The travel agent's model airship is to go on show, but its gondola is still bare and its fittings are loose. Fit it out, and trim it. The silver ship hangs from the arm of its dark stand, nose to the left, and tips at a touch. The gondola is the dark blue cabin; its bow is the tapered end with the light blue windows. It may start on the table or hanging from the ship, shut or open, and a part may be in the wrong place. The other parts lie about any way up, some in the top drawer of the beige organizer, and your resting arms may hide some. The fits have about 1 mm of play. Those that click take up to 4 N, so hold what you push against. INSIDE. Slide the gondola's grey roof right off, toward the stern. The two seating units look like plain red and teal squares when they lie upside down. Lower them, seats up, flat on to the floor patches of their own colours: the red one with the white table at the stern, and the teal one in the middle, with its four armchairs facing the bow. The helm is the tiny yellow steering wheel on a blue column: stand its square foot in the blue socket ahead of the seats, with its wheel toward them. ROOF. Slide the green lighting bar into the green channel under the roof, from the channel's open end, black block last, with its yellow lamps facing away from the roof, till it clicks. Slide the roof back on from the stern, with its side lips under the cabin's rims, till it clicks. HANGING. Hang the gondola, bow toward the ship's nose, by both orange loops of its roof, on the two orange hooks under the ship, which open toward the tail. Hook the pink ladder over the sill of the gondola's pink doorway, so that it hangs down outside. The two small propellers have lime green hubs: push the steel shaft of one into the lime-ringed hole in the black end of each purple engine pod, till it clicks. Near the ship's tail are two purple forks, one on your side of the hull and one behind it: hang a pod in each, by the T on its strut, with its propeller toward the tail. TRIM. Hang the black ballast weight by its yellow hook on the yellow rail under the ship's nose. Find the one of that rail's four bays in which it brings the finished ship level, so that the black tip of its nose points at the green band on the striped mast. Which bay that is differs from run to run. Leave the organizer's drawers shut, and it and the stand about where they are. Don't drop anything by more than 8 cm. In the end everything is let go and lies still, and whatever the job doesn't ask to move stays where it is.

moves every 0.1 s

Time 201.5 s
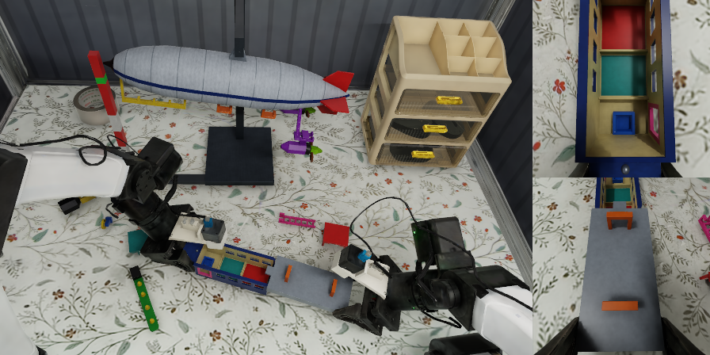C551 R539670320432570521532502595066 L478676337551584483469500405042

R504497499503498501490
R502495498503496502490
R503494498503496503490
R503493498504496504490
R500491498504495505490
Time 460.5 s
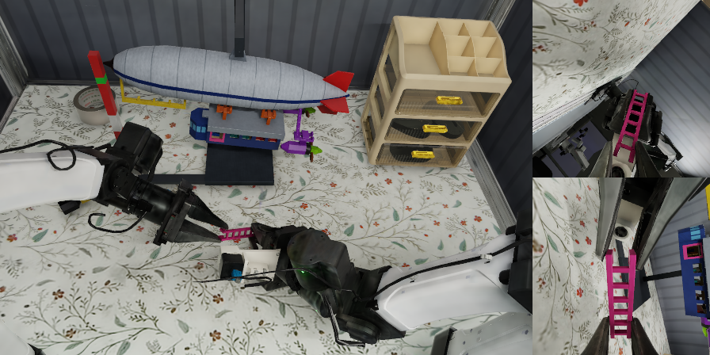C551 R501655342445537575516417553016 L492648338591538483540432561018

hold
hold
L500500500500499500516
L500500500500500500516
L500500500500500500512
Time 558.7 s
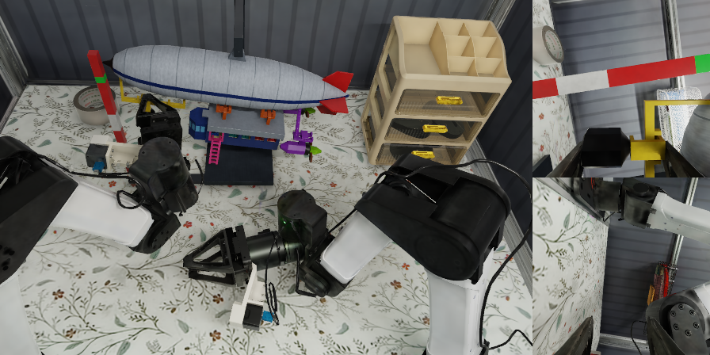C551 R476653320403509478494401489045 L456626387458490590518402498066

L505510500500500495490
L507510500500500493490
L506510499500500495490
L506512499499500496490
L506514500498500496490
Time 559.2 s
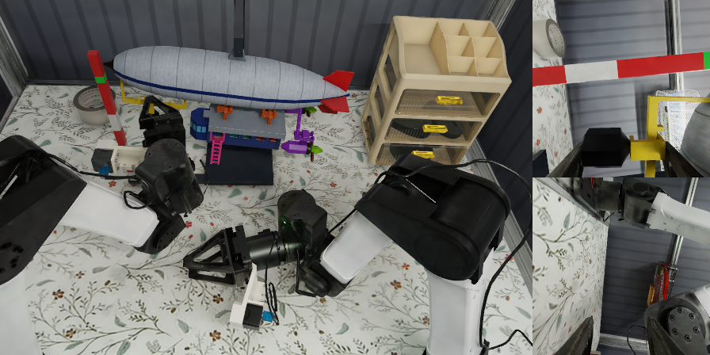C551 R476653320403509478494401489045 L457627387457491590512401496066

L506513500498500496490
L507514500498500496490
L508515500497501496490
L508516500497501496490
L507514500497501498490
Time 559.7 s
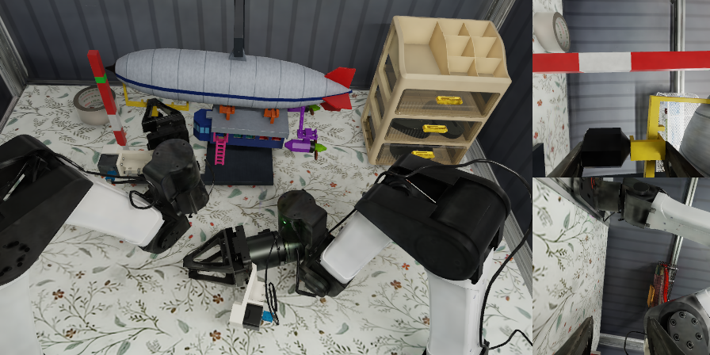C551 R476653320403509478494401489045 L459628387455493589505400494066

L506513500497501500490
L504512499496501501490
L503510499497501501490
L503510499497501501490
L503510500497501502490
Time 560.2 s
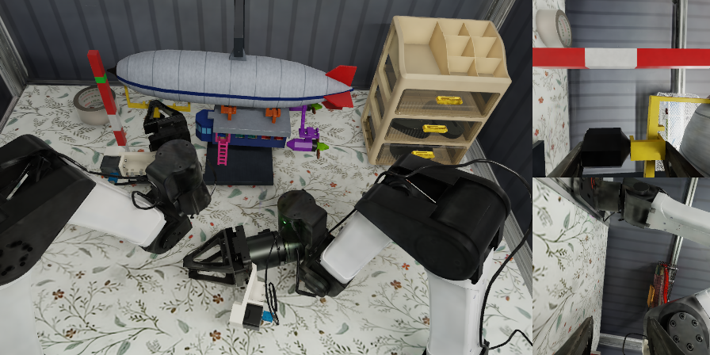C551 R476653320403509478494401489045 L459629387456493589504400494066

L503509500497501502490
L502508500497501502490
L500506500497501501490
L499505500
L498504500
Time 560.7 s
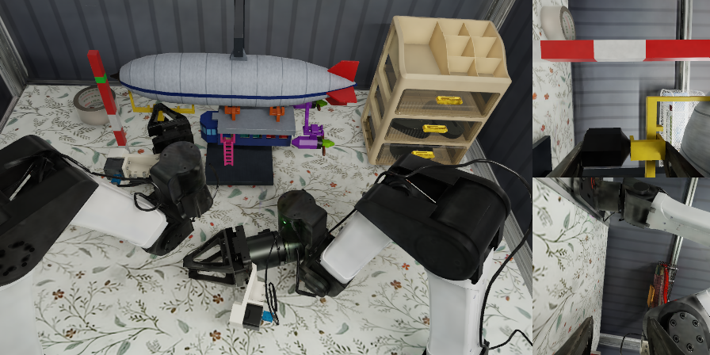C551 R476653320403509478494401489045 L461631386457495590504400497066

L498502500
hold
L498500499
L498500499
L498500499
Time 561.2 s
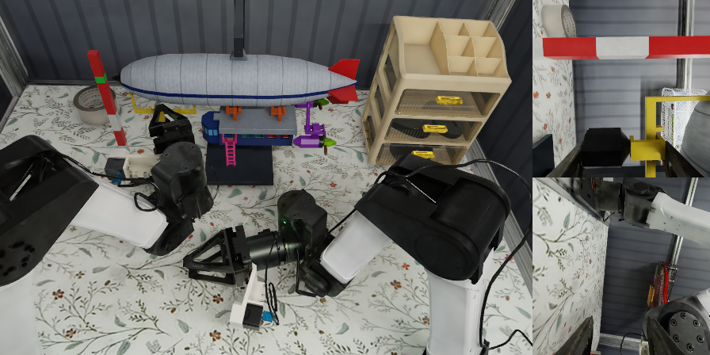C551 R476653320403509478494401489045 L461632387458496591504400497066

L498500499
L498500499
L498499499
L497499499
L498499499
L498499499
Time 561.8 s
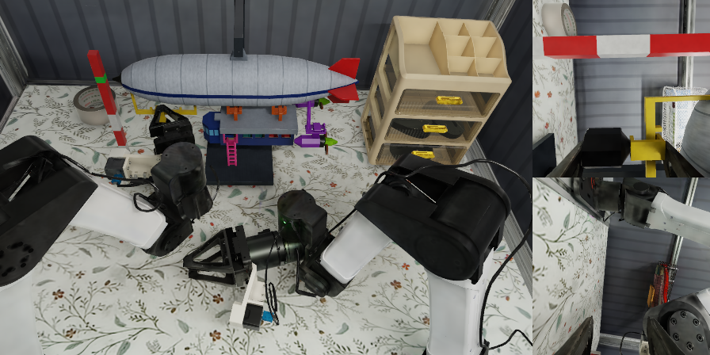C551 R476653320403509478494401489045 L461632386459496591505400498066

L498499499
L498499499
L498499500
L498499500501499500517
L498499500501499500517
L499498500501499500513
L502496501
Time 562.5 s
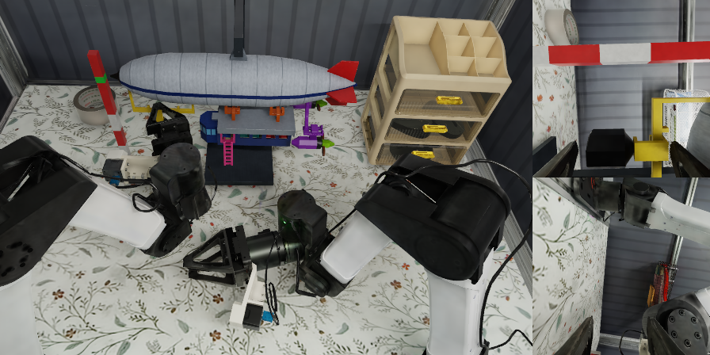C551 R476653320403509478494401489045 L460632386457496590505400499082

L503497501
L503497501
L503498501
L503499501
L503499501
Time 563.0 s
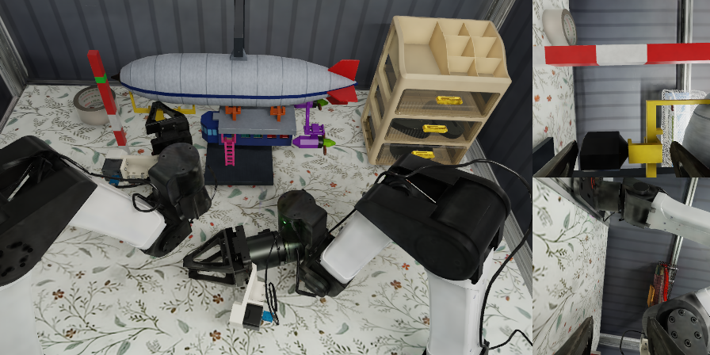C551 R476653320403509478494401489045 L460631386457495590505400497082

L503500501
L502500501
L502500501
hold
hold
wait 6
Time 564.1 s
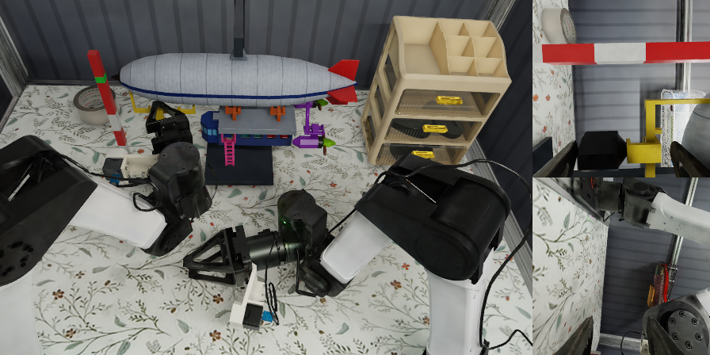C551 R476653320403509478494401489045 L460631386457495590505400497082

hold
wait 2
R514497502 L502500496
R529494503 L503500492
R541491504 L504501489
R545488501 L504501486
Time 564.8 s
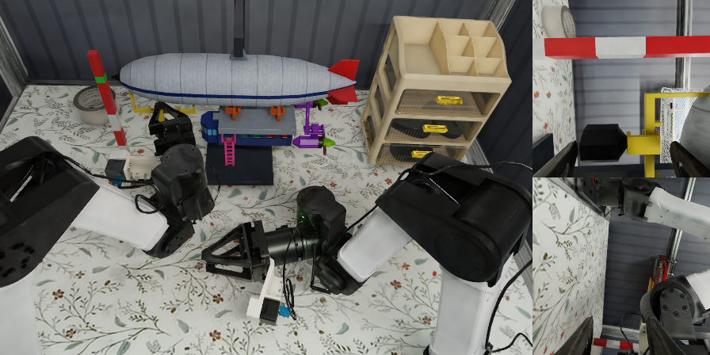C551 R485652324402509482493401490045 L462631385458495591505400497082

R544489498501496501500 L503501482
R544492495500495500500 L502502479
R530496493500495499500 L500500483
R527497491499494499500 L501497479
R525499492499494499500 L501496476
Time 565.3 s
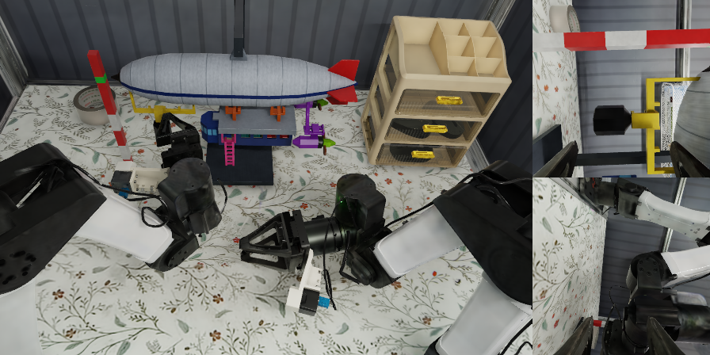C551 R498647326402508483494401487045 L465633380458496591506400498082

R528500493498495499500 L502496473
R521501493498496499500 L500494479
R512503490497495499500 L498492482501498498500
R506504489497495499500 L497493483501498498500
R504504492497496499500 L497494483
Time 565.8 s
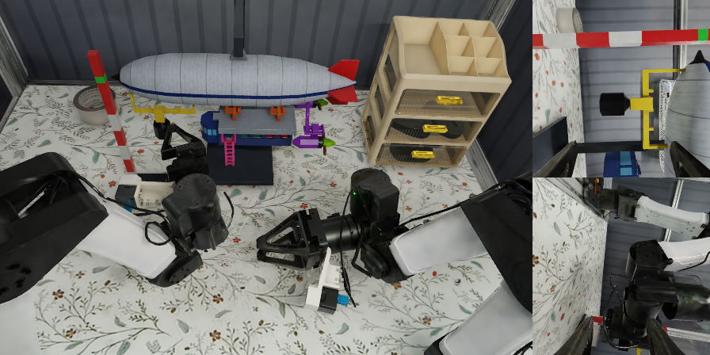C551 R504647325402509481494401488045 L468633374458496591506400498082

R503502494498497500500 L498495484
R503501495 L497495486
R502500495 L496495486
R502501496 L497495486
R502501497 L497495487
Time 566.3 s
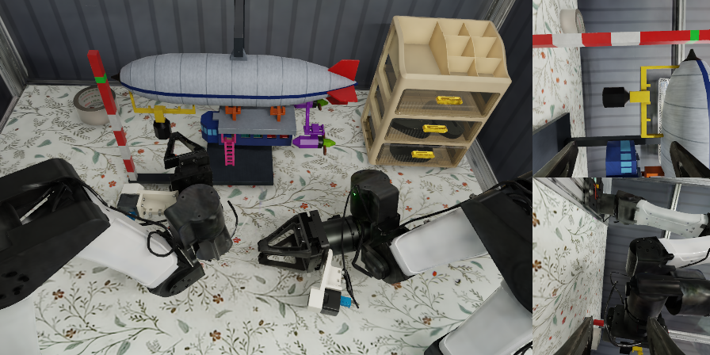C551 R505647324403508479494401489045 L470633369458496591506400498082

R501500498 L495495491
L494495493
L494495495
L494495495
L494495495
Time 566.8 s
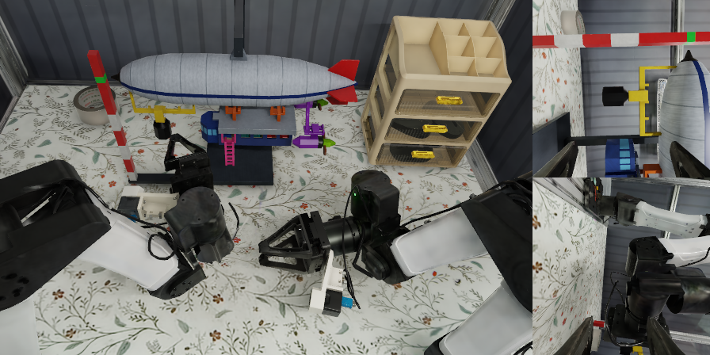C551 R505647324403508478494401489045 L470633368458496591505400498082

L495495496
L496496497
L498498498
hold
hold
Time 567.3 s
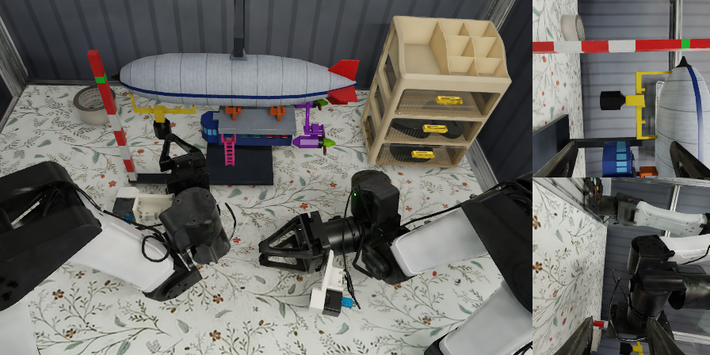C551 R505647324403508478494401489045 L468632367457496590505400497082

hold
hold
hold
hold
hold
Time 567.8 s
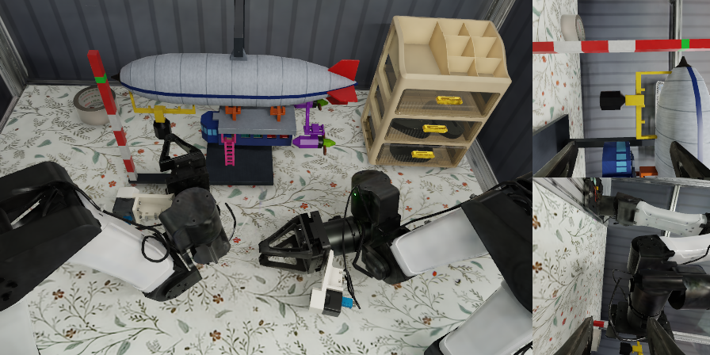C551 R505647324403508478494401489045 L468632367457496590505400497082

hold
hold
hold
hold
hold
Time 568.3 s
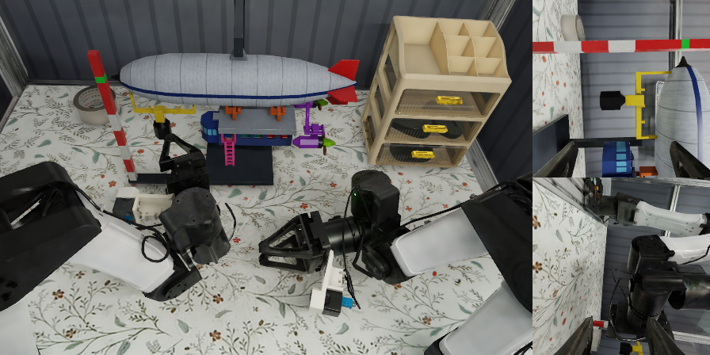C551 R505647324403508478494401489045 L468632367457496590505400497082

hold
hold
hold
hold
hold
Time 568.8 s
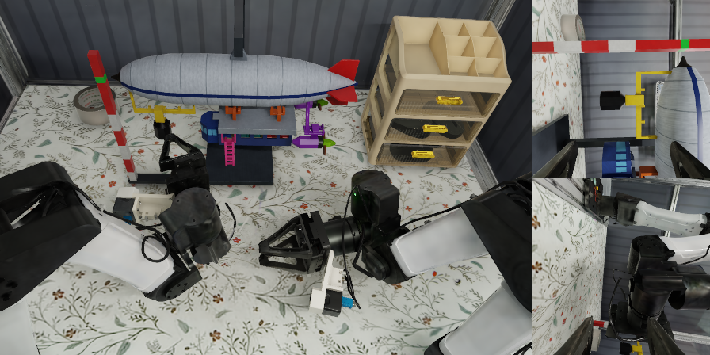C551 R505647324403508478494401489045 L468632367457496590505400497082

done
